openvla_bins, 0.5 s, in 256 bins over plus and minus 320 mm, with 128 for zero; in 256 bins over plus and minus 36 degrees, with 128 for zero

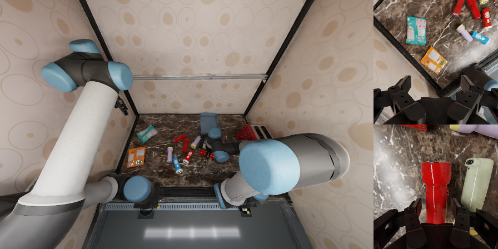R 172 235 914, 0 64 77, 34 -72 60, 50. L -344 -75 603, -1 64 77, 77 50 -41, 85. Camera 884, 0 -64 -77

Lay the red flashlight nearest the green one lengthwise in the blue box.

128 129 129 128 128 128 151 128 128 128 128 128 128 255
